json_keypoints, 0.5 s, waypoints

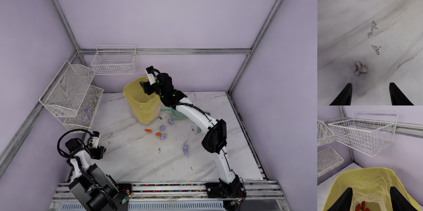R 510 129 342, 75 63 -21, 64 -77 0, 57. L 215 411 59, 55 -11 -83, -17 -99 3, 53. Camera -127 61 904, 63 -1 -78, -1 -100 0
{"right": {"points": [419.5, 54.2, 367.4, 484.9, 158.8, 342.3, 534.1, 100.1, 342.7]}, "left": {"points": [149.2, 424.4, 158.6, 209.0, 374.9, 60.1, 221.0, 446.7, 58.3]}}

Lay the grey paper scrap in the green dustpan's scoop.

{"right": {"points": [419.5, 54.2, 367.4, 484.4, 159.5, 342.3, 534.7, 99.5, 342.7]}, "left": {"points": [180.6, 442.9, 114.6, 237.6, 389.7, 16.2, 254.8, 461.5, 15.1]}}
